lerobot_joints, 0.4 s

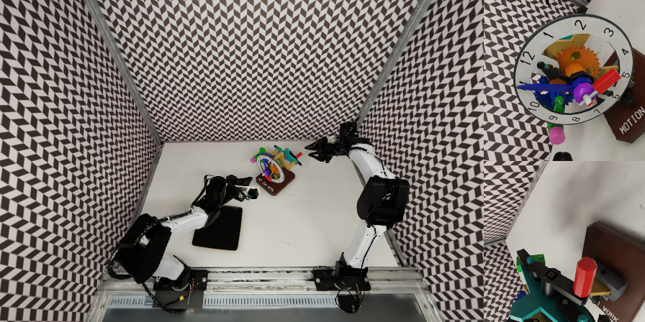R joints -7 111 97 -42 -43 45, 492 -245 191, 48 61 -63, -39 -49 -78, 36. L joints -33 82 35 36 13 63, 339 38 190, 67 -72 -20, -48 -22 -85, 0. Camera -120 56 881, 63 1 -78, 0 -100 -2
{"right_j1.pos": -7.0, "right_j2.pos": 111.2, "right_j3.pos": 97.1, "right_j4.pos": -41.9, "right_j5.pos": -42.9, "right_j6.pos": 44.6, "right_grip.pos": 39, "left_j1.pos": -33.4, "left_j2.pos": 81.8, "left_j3.pos": 35.2, "left_j4.pos": 35.8, "left_j5.pos": 12.9, "left_j6.pos": 62.8, "left_grip.pos": 0}

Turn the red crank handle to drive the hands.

{"right_j1.pos": -6.4, "right_j2.pos": 115.2, "right_j3.pos": 98.1, "right_j4.pos": -41.8, "right_j5.pos": -43.7, "right_j6.pos": 47.0, "right_grip.pos": 39, "left_j1.pos": -33.4, "left_j2.pos": 81.9, "left_j3.pos": 35.2, "left_j4.pos": 35.8, "left_j5.pos": 12.9, "left_j6.pos": 62.8, "left_grip.pos": 0}
